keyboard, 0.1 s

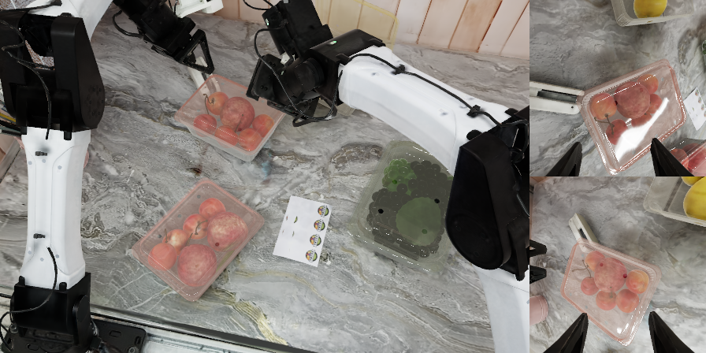R 13 584 539, -32 80 51, 89 43 -12, 59. L -116 589 622, 53 85 -2, 59 -38 -71, 61. Camera 720, 0 84 54, 100 -1 0

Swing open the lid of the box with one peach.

R> a1 f7 w1 x1 L> d1 f10 s3 k1
